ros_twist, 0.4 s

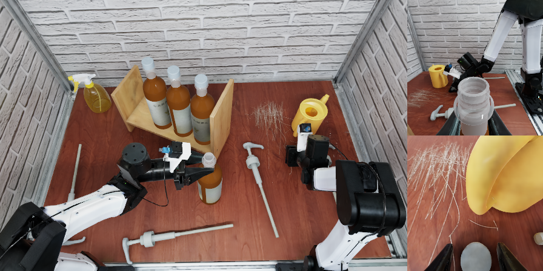R 411 -337 23, 76 0 -65, 0 -100 0, 51. L 252 -19 248, 8 -100 -1, -100 -8 0, 29. Camera -49 -22 892, 52 2 -86, -2 -100 -3

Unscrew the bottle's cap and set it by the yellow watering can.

right_twist: {linear: {x: -0.014, y: -0.002, z: 0.057}, angular: {x: 0.00, y: 0.03, z: 0.00}}
right_gripper: {position: 0.075}
left_twist: {linear: {x: 0.000, y: 0.000, z: 0.000}, angular: {x: 0.00, y: 0.00, z: 0.00}}
left_gripper: {position: 0.000}
